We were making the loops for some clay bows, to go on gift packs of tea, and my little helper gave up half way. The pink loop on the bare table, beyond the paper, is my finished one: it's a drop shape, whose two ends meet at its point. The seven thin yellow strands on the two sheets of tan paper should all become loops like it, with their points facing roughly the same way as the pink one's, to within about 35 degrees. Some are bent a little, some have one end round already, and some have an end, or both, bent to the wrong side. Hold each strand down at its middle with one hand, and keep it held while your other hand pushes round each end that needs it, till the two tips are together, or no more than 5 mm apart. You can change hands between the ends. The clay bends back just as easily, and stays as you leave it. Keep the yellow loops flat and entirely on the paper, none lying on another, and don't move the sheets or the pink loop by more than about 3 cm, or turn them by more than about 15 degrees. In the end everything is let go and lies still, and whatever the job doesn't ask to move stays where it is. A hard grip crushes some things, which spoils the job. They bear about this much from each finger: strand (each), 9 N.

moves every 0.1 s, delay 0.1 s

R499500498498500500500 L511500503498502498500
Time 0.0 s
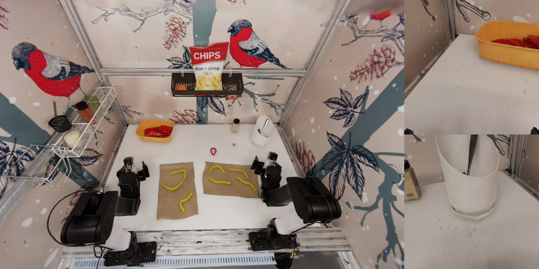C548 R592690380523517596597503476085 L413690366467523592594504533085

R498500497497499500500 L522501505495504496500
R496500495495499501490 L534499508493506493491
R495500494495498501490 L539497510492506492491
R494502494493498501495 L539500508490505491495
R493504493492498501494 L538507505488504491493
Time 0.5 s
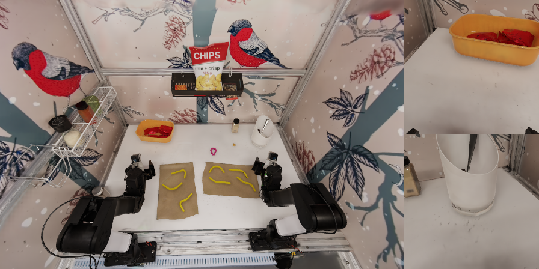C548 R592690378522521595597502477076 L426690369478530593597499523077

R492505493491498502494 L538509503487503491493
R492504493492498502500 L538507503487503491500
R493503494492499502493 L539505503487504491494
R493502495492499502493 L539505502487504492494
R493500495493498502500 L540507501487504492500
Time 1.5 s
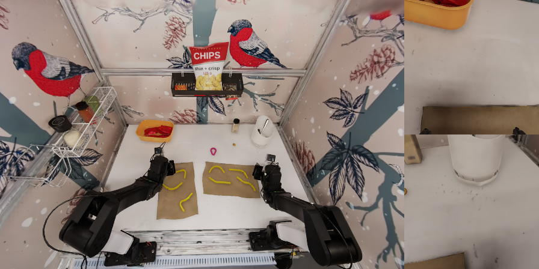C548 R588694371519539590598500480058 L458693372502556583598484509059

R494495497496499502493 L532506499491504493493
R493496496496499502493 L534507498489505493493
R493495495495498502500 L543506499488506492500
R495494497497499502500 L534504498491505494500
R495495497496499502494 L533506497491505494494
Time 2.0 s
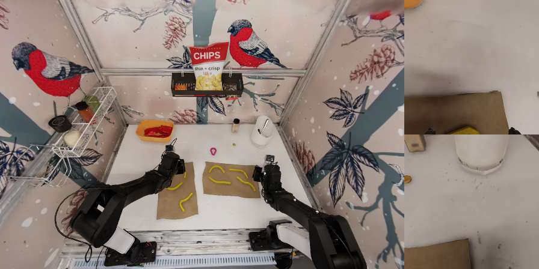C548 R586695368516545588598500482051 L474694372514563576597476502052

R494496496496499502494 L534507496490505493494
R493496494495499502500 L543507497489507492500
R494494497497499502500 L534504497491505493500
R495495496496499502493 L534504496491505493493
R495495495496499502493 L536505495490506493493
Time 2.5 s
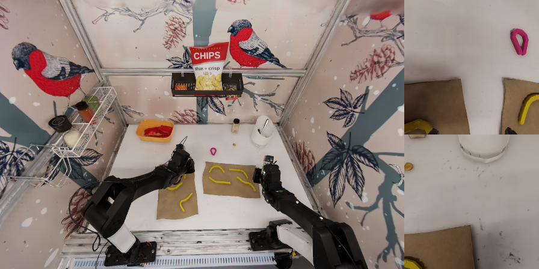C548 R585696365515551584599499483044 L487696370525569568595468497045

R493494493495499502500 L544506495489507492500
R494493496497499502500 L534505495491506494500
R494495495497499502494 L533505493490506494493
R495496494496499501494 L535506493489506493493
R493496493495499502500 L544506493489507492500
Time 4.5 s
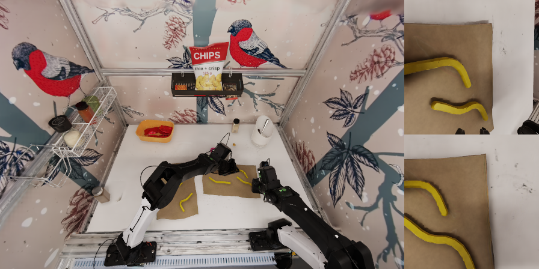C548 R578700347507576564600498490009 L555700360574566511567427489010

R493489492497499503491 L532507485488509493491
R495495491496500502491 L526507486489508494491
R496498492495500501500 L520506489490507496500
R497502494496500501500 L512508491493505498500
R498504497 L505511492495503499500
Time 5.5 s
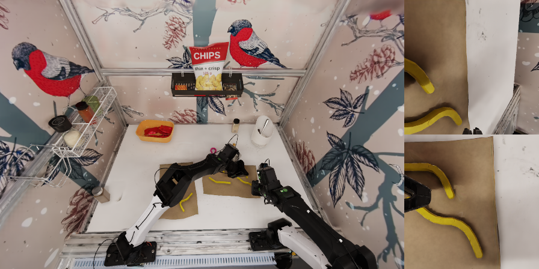C548 R576701343505580559600500492000 L567702355580560495559420493000

R499505500 L500518494497501501500
R499502501 L501515495
L502512496
L502512496
L502512496
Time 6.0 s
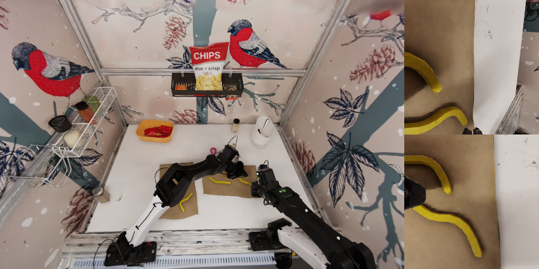C548 R576703342505581558600499492000 L566704355580560494560420494000

L501511496
L501507497
L501502498
hold
L500498501
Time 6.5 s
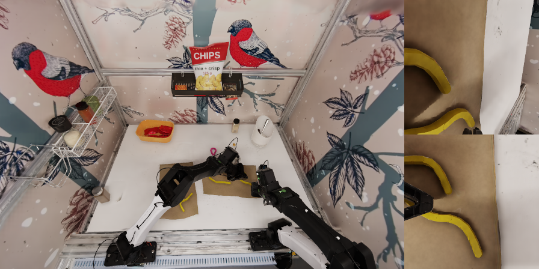C548 R576703342505581558600500492000 L567707354579560492560420495000

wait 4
R501497499 L501500498
R501494498502501500500 L502502495501501500500
R502494496 L503501492501502499500
R503495494501502500500 L504500490502502499500
R505502494 L504501492
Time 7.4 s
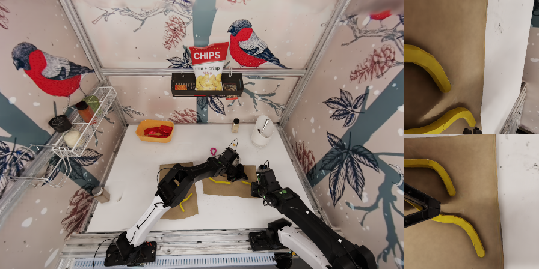C548 R575702343504580560600501492000 L567708352579560492560420494000

R505507494497502498500 L503501496
R505509495497502497500 L502501500
R504509496497501497500 L501503501501500499500
R504509498498501498500 L500506501
R504506499 L500506501
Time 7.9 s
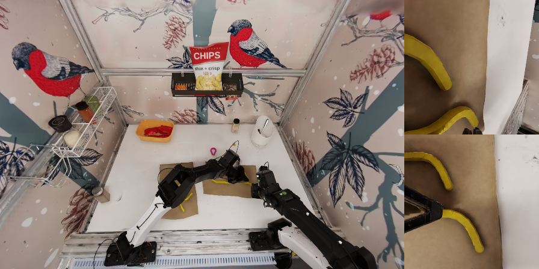C548 R576704341505581559600501491000 L568709351580560491559420493000

R503502501 L500506500
R503498502 L499506500
R503498502 L499504500
R503498501 L499504500
R503499501 L499504500
R502499501 L499504500
R502499501 L499503500
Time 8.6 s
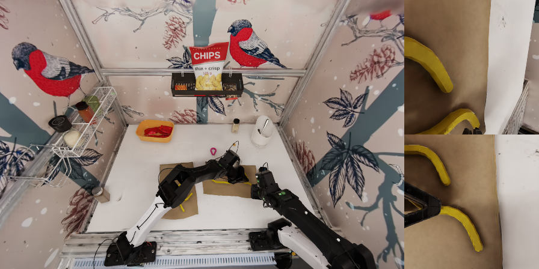C548 R576706340505582558600500491000 L568710351580559491559420493000

R502499501 L499502500
hold
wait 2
R502502505 L501502501
R504504509 L501505502
R506508518 L501507501
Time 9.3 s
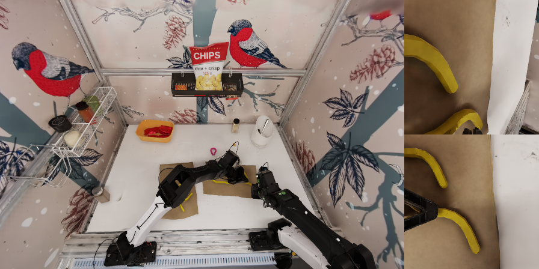C548 R577706341507581558599499489000 L568711350580560491559420493000

R505512524 L501507501
R502508526502496501500 L501504501
R498502527504495502500 L501504501
R496501521505495502500 L501503501
R495505514503496502500 L501503500
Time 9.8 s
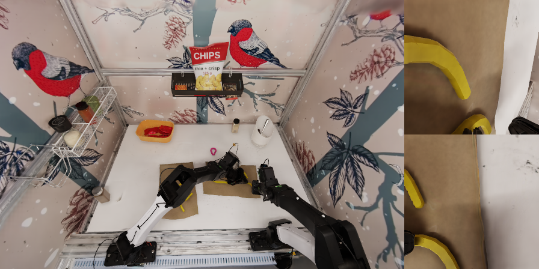C548 R581711347510583555599497488000 L568714351580560491559420493000

R494504509502496502500 L500502500
R495505504501497502500 L499502500
R495505501501497502500 L499502500
R496506500 L499502500
R496506499 L499502500
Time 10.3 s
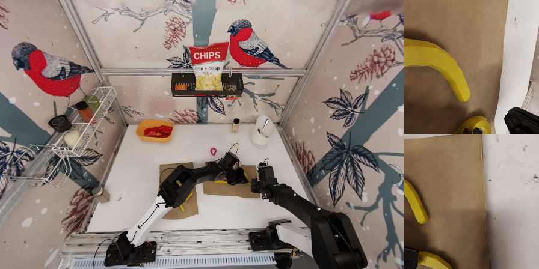C548 R581712350508581557599497489000 L568714351580559491559419493000

R496508500 L499502500
R496510499 L499502500
R496511499 L499502500
R496511499 L499502500
R496510500 L500502499
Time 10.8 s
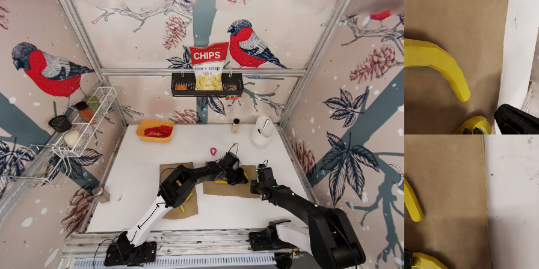C548 R581715350508582557599497490000 L568714351580559491559419493000

R496509501 L500502499
R496505501 L499502500
R496503501 L499502501
R496503499
R496503498
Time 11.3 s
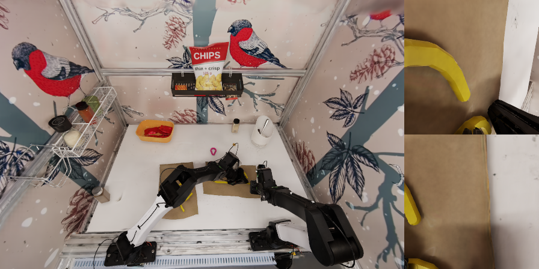C548 R581717351508581558599498490000 L568714351580559491559419493000

R497503497
R497503497
R497503498
R497503498
R498503498
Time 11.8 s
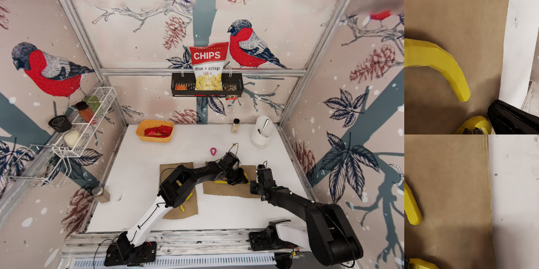C548 R580717351507581558600498490000 L568714351580559491559419493000

R499502498
R498502498
R498502498
R499502498
R499502498
R498486500500500501500
R498469503502500501500
R499475501501500501500
R502484502501501500500
R503498499498501499500
R503503499498501498500
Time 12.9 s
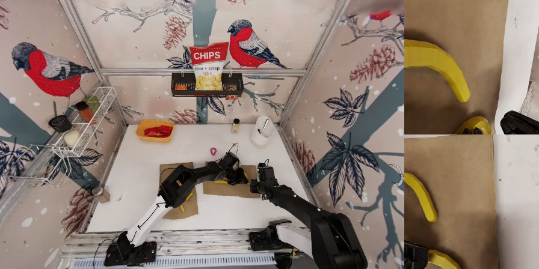C548 R579713350504581558600501492000 L568714351580559491559419492000

R503504501
R504503503501502498500
R504503505503502498500
R504502507504502498500
R503499508504502498500
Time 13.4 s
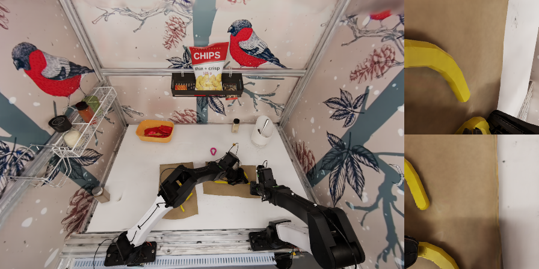C548 R579717348504584554600500492000 L568714351580559491559419493000

R503498507504502498500
R504498504503502498500
R505498503502502498500
R505497502502502498500
R504497502501502498500
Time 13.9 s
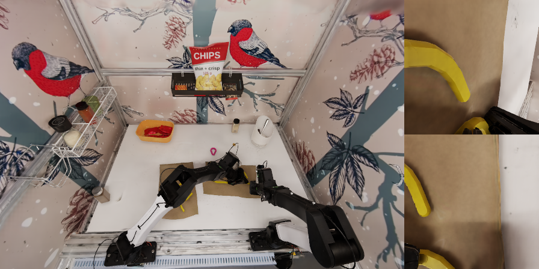C548 R579717350504583556600500492000 L568714351580559491559419493000

R504497502501502498500
R504498502501502498500
R504497502501502498500
R504489502501502498500
R504483502 L500502499
R503478502 L500502499
R501483505 L499502499
R501491505
R501497503 L499502500
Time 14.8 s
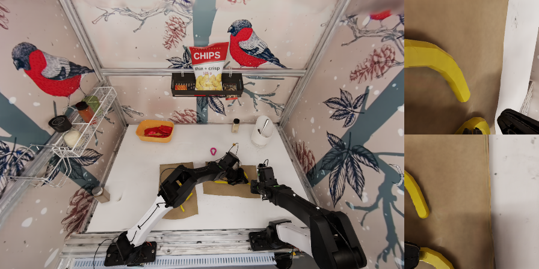C548 R580714350506582556600499491000 L568714351580559491559419493000

R500497503
R499496503
R499496503
R499499502
R499502501
R499503501
R498505499
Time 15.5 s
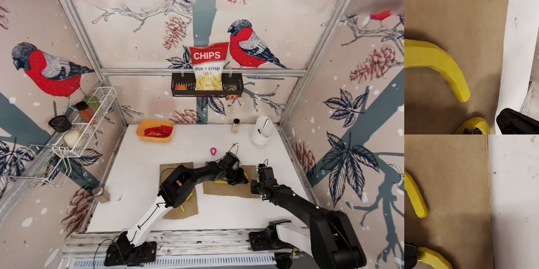C548 R580714349507583556600498491000 L568714351580559491559419493000

R497505499
R497504499
R497503500
R498501502
R497499503
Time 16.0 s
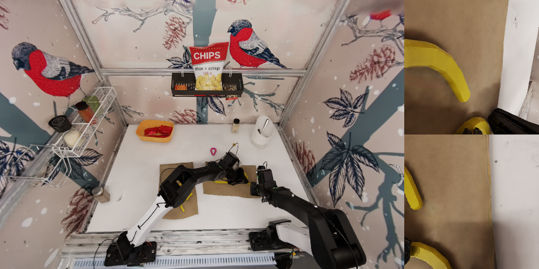C548 R580717348507583556600498491000 L568714351580559491559419493000

R497498503
R498498502
R498498502
R498499502
R499499501
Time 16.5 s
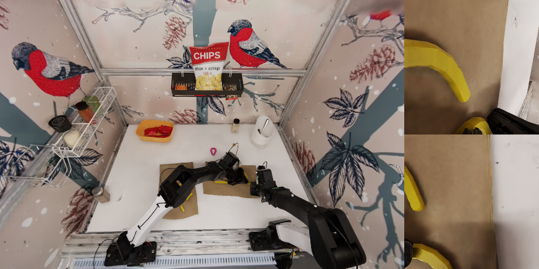C548 R580717348507582556600498491000 L568714351580559491559419492000

hold
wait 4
R499499498
R498500495
R495499494
R494501492
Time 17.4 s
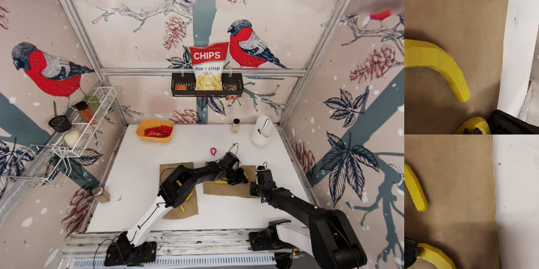C548 R579716348506582558600499491000 L568714351580559491558419492000

R494501493
R495502492
R496502492
R496502493
R498502492
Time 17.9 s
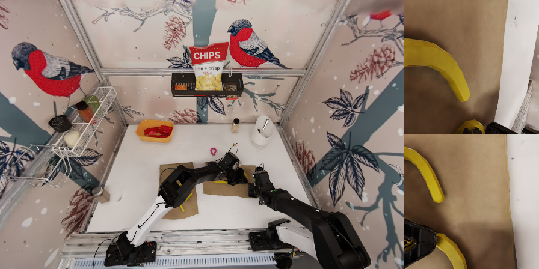C548 R576716347506581558600499491000 L568714351580559491558419492000

R500502491
R502502489
R503503488
R503503487
R502504487
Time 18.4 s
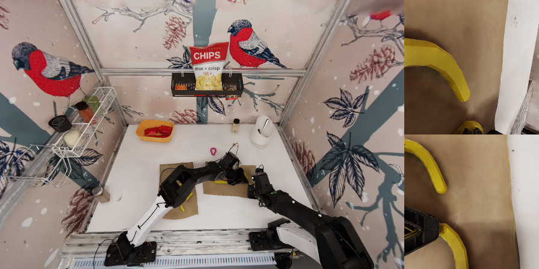C548 R575716345506581559600500491000 L568714351580559491558419492000

R502503490
R502503492
R502503494
R502503495
R502502496
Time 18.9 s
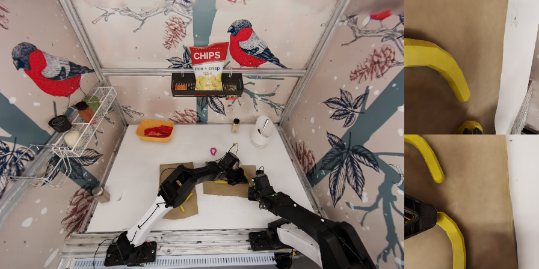C548 R575716343506581558600500491000 L568714351580559491558419492000

R502502496
R501501497
R501501498
hold
hold
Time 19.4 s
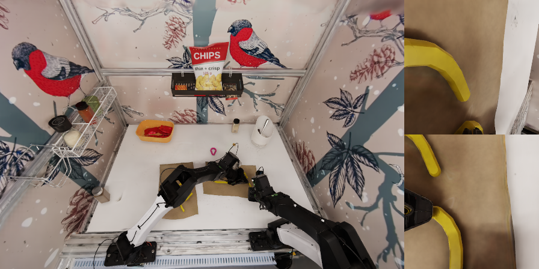C548 R576717342507582557600498490000 L568714351580559491558419492000

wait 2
R500499501500500500540
R500500501500500500540
R500499501501500500529
R499499501501500500505
hold
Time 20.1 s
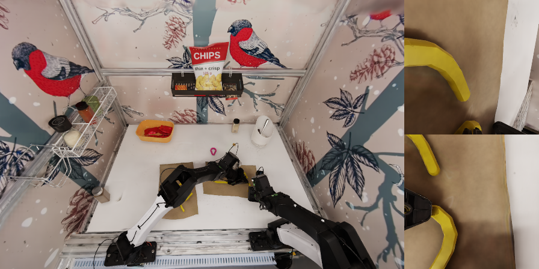C548 R576717341507582557600498490042 L568714350580559490558419492000

hold
hold
hold
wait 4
R500499500500500501460 L501486500
R500497500500500501460 L502471500
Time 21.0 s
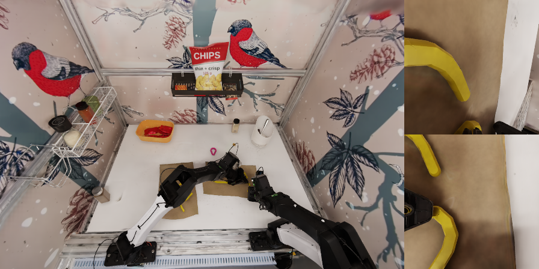C548 R576717342507582557600498490032 L568714350580559490558419492000

R500496500500500500478 L502464500
R500479499 L503452501
R501463499 L504440501
R499461503499499504500 L503433500507499498500
R499472504497498507500 L503427498513499497500
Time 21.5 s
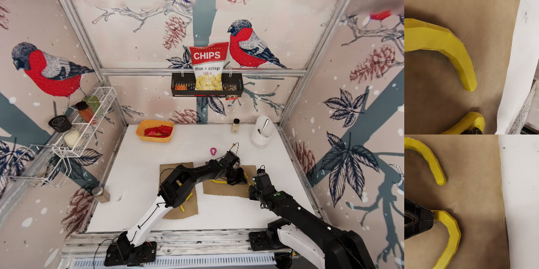C548 R575709343506580560600500490000 L566714349576564488564423497000

R500494496493497505500 L507427501515499494500
R498502494493496503500 L511429503514500490500
R494500498493493508500 L509437502518499493500
R494498502492492514500 L503445498522497498500
R493496506491491519500 L501445494526497501500
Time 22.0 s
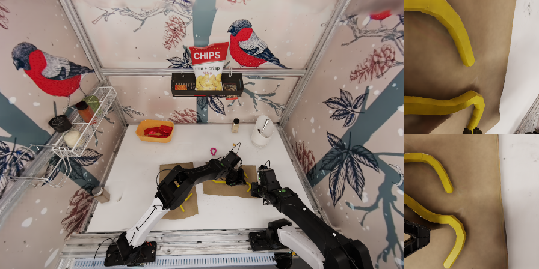C548 R576706343500583556599507490000 L563712346569572493572431494000

R488495507492488522500 L504440494530497501500
R483496507492486524500 L506438499531496501500
R482496506492486525500 L505441503532495501500
R481493508493486526500 L504445506531494502500
R482492509494486526500 L502447507531493503500
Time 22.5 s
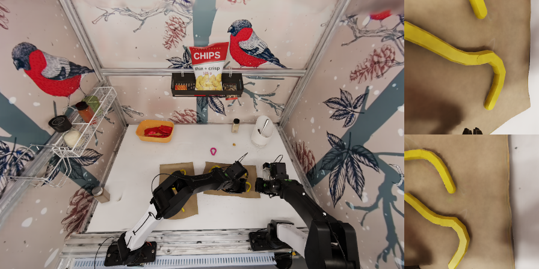C548 R575708345478587544595529491000 L558713338554583511583449479000

R482492508494487526500 L503447508531493503500
R482492508494487527500 L503447508530493503500
R482492508494488527500 L506448510530493503500
R483491508494489528500 L508450511529493503500
R483490507494490528500 L509450511529493503500
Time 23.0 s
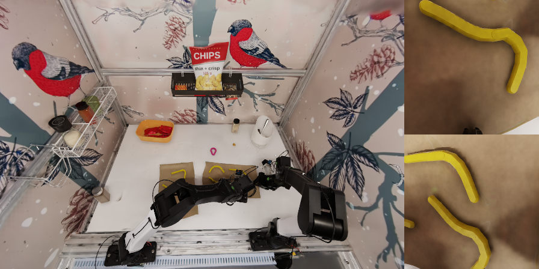C548 R572709349450581530584553495000 L554716335535587536592475470000

R484489506494490528500 L510450512529493503500
R484489507493491529500 L511452513529493503500
R485489507493492529500 L509458512528492504500
R486493502494494523500 L507464512521494501500
R487495497496497517500 L507465511515495497500
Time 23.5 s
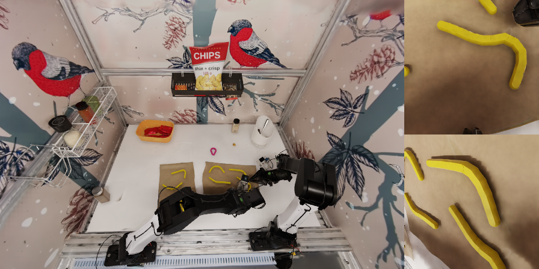C548 R568710353428567517568573496000 L552713335518578560595501469000

R488496494498499512500 L508464512510496494500
R491496496498500510500 L511464510508497491500
R492500496498500509500 L513464510507498490500
R494503496498500508500 L514465509506498490500
R494504496498500507500 L515465508505498489500
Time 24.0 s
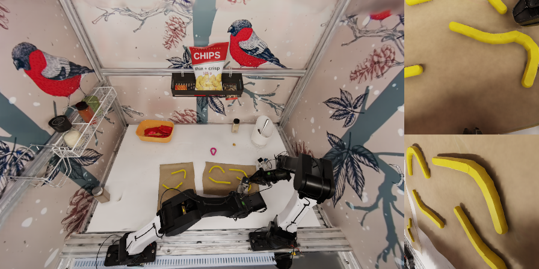C548 R566711353424563515563577496000 L550714336513575565595509471000

R494504496498500507500 L515465508505498489500
R494502496498500507500 L515465508505498489500
R495499496498501507500 L516466507505499489500
R495497496498501507500 L514469506504499490500
R495496496498501507500 L510474504503499492500
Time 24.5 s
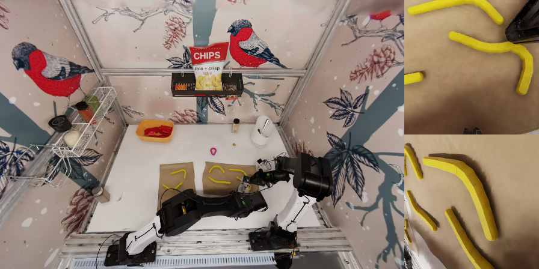C548 R566714353424563514563578496000 L551711337515573567596507472000

R494496496498501507500 L507479503502499494500
R494496496498501507500 L504484501501500496500
R495496495498500506500 L502492500
R496497496498500505500
R497498497498500503500 L499504499
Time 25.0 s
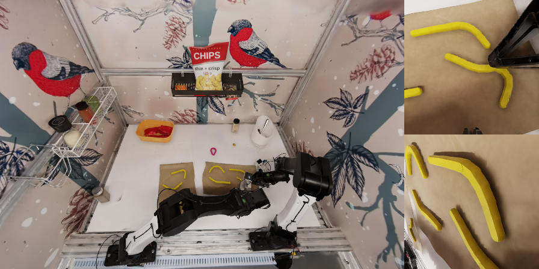C548 R565713353421560514560580496000 L554704338519570569596501472000

R499498498 L499505499
L499505499
L499505499
L499505499
R502500501 L499505499
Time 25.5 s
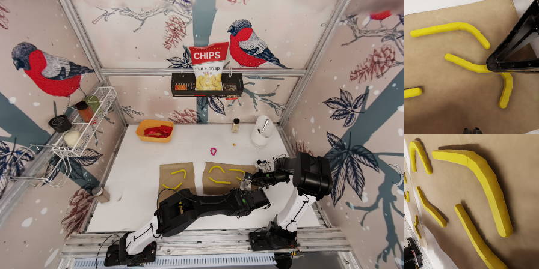C548 R564712352419558513558582494000 L554704338519570569596501472000

R502500501 L499505499
L499504499
L499504499
L499504499
L499504499
L499504499
L499504499
L499504499
L499504499
L499504499
L499504500
L499503500
R504500505502500499500 L502501507500500499500
R507500508503500499500 L506499515
R506501504 L507501528501500498500
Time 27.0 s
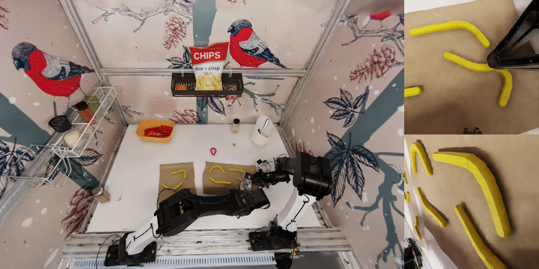C548 R565712353420558514558581495000 L554704338519570568596501472000

R502504497499500500500 L509502540
R498505493 L507505545
R497505493 L510505546
R497505493 L512503543502502499500
R497505493 L513502541502503499500
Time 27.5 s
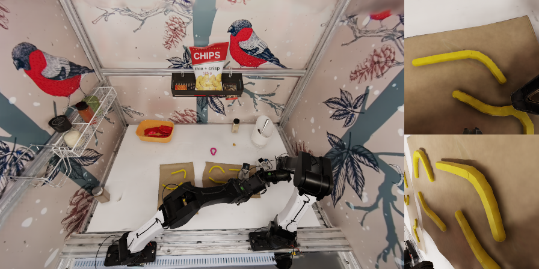C548 R566712354420558516558581497000 L555707353518570569597500475000

R497505493 L510501527502503499500
R498505494 L506502521501503500500
R499504496 L506502518
R499504499 L508505517
R500504500 L505510515
